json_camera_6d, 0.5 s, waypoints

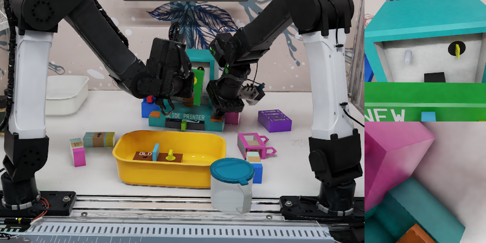R 98 -18 1164, -21 65 73, 32 75 -58, 0. L -9 -108 1100, 19 -17 97, 97 17 -16, 8. Camera 467, 0 -93 -37
{"right": {"position": [0.098, -0.018, 1.164], "rotation": [0.923, -0.113, 0.368, 0.322, 0.752, -0.576], "gripper": 0.000}, "left": {"position": [-0.009, -0.108, 1.100], "rotation": [0.140, -0.971, -0.195, 0.972, 0.172, -0.159], "gripper": 0.008}}

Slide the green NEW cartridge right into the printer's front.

{"right": {"position": [0.098, -0.014, 1.167], "rotation": [0.925, -0.114, 0.363, 0.321, 0.747, -0.582], "gripper": 0.000}, "left": {"position": [0.002, -0.119, 1.134], "rotation": [0.029, -0.967, -0.253, 0.982, 0.075, -0.175], "gripper": 0.000}}
